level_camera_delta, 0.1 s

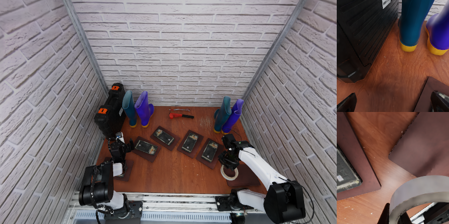R 345 845 283, -1 100 -2, 60 -1 -80, 12. L -302 850 449, -16 42 89, 98 -1 18, 94. Camera 936, 1 77 64, 100 -1 0

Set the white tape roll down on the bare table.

R471494499502508499488 L500500500
